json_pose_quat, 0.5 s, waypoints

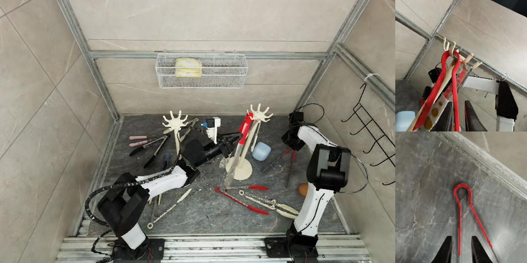R 462 -443 73, 27 -37 -89, -79 -61 1, 25. L 312 -79 348, 40 -88 27, -81 -19 55, 15. Camera -115 85 886, 64 -2 -77, -1 -100 1
{"right": {"position": [0.462, -0.443, 0.073], "rotation": [0.110, 0.872, -0.429, 0.209], "gripper": 0.025}, "left": {"position": [0.312, -0.079, 0.348], "rotation": [0.615, 0.582, -0.158, 0.508], "gripper": 0.015}}

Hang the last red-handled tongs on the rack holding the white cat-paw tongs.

{"right": {"position": [0.471, -0.444, 0.047], "rotation": [0.110, 0.873, -0.428, 0.208]}}
